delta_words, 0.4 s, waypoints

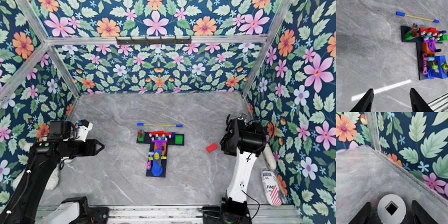R 414 861 595, 56 26 79, 82 1 -58, 58. L -325 705 363, 39 80 45, 92 -37 -13, 52. Camera 883, -1 78 62, 100 1 0

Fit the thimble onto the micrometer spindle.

R away 1 tipaway 0 close 32 L up 1 tipaway 0 open 1
